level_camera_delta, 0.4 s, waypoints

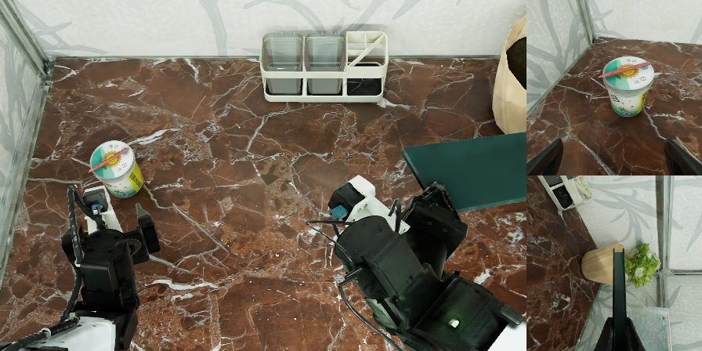R 154 730 322, 34 34 88, 31 -92 24, 11. L -329 952 397, -28 42 86, 96 9 27, 94. Camera 1043, -7 90 44, 100 8 0

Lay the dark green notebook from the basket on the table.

R427582526512506502489 L500500500
